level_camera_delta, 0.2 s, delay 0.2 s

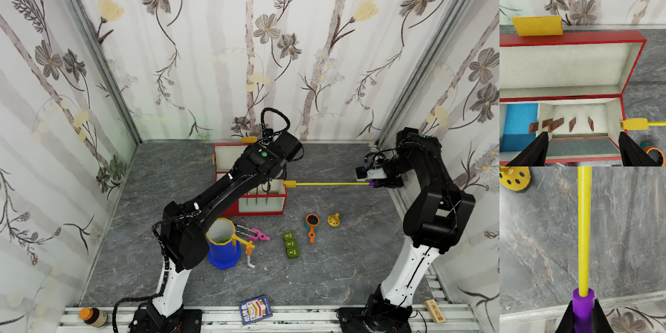R 471 753 541, -11 98 16, -2 -16 99, 15. L 61 653 529, 0 78 63, 100 0 0, 70. Camera 891, 1 77 63, 100 -1 0

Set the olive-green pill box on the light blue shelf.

R500500500500500500485 L526523455501494499499
